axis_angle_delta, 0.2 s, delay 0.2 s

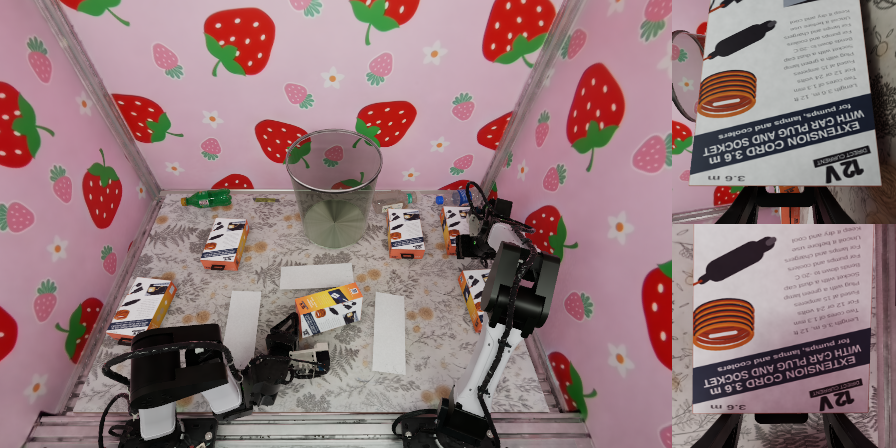R 467 -459 41, 41 -3 -91, -5 -100 0, 61. L 234 47 73, 95 -26 -19, -19 3 -98, 38. Camera -116 -57 885, 63 0 -77, -1 -100 0

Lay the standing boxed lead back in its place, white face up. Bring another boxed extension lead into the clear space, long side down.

right position: -1.2 0.7 -0.9; rotation: 0.22 0.97 0.11 4.1; gripper: 6.2
left position: -0.3 0.9 -2.1; rotation: 0.92 0.38 0.05 2.3; gripper: 5.8
